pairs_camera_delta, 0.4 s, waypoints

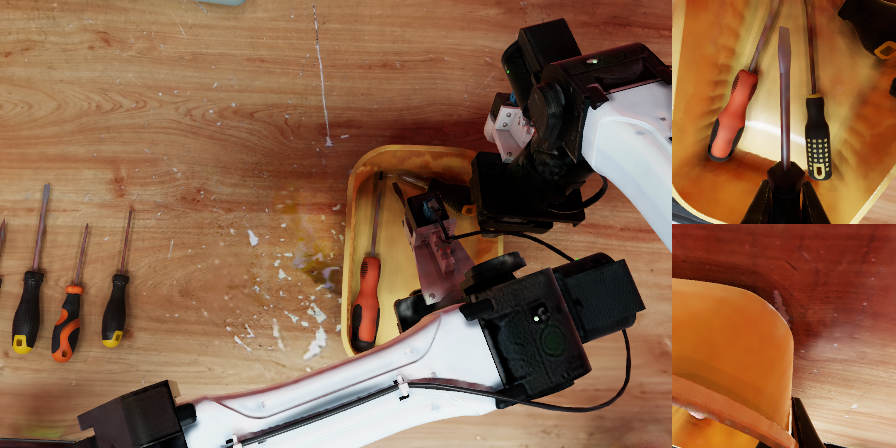R 167 2 727, -22 43 87, 98 8 20, 4. L 101 87 670, -9 3 100, 95 -28 10, 20. Camera 763, 1 -18 -98

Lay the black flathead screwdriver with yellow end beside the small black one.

R: grip=-4 | L: position x=+1 y=-4 z=-9 rotation rx=+1.0 ry=+0.8 rz=-0.1 grip=-20
